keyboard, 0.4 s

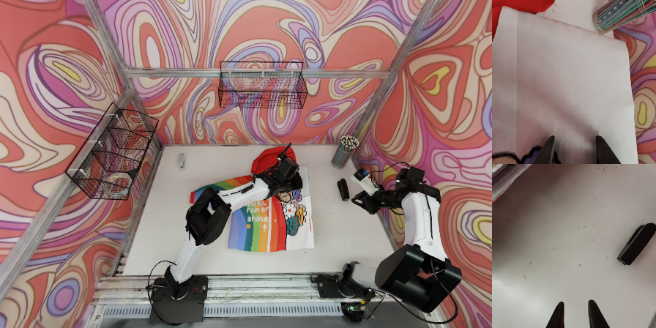R 423 680 391, -34 82 46, 82 2 57, 19. L 227 729 501, 64 62 45, 74 -66 -14, 30. Camera 878, 0 77 64, 100 0 0

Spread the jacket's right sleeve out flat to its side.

L> a9 f30 w2 i2 j9 x4
